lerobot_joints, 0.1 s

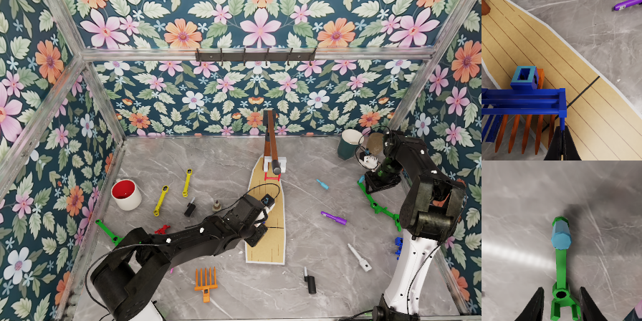R joints -14 128 108 -67 -2 -31, 435 -408 57, 5 2 -100, 30 -95 -1, 36. L joints -45 94 51 -6 -2 2, 295 13 77, 48 -43 -76, -72 -69 -6, 4. Camera -107 72 900, 63 -1 -78, -1 -100 0
{"right_j1.pos": -13.6, "right_j2.pos": 128.1, "right_j3.pos": 108.5, "right_j4.pos": -66.9, "right_j5.pos": -2.3, "right_j6.pos": -31.1, "right_grip.pos": 37, "left_j1.pos": -45.1, "left_j2.pos": 93.6, "left_j3.pos": 50.9, "left_j4.pos": -6.4, "left_j5.pos": -2.2, "left_j6.pos": 1.9, "left_grip.pos": 4}

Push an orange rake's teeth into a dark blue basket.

{"right_j1.pos": -13.6, "right_j2.pos": 128.1, "right_j3.pos": 108.5, "right_j4.pos": -66.9, "right_j5.pos": -2.3, "right_j6.pos": -31.1, "right_grip.pos": 38, "left_j1.pos": -49.4, "left_j2.pos": 96.9, "left_j3.pos": 54.5, "left_j4.pos": 0.4, "left_j5.pos": -17.2, "left_j6.pos": -10.5, "left_grip.pos": 0}
